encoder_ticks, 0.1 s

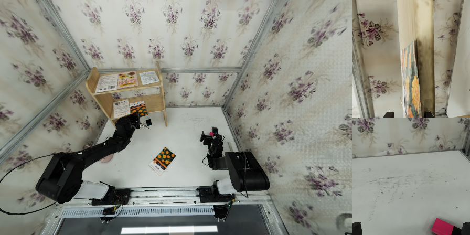R joints 1 89 12 64 6 3, 363 -317 114, 97 -9 -22, -10 -99 -3, 90. L joints -19 87 45 32 -15 87, 447 194 228, 98 -7 -17, -17 0 -99, 25. Camera -61 -62 796, 64 -2 -76, -2 -100 1
2063,3059,2184,2774,2119,2083,90,1832,3037,2557,2408,1879,3035,25

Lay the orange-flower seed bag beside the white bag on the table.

2063,3059,2184,2774,2119,2083,90,1824,3032,2533,2477,1872,3060,0
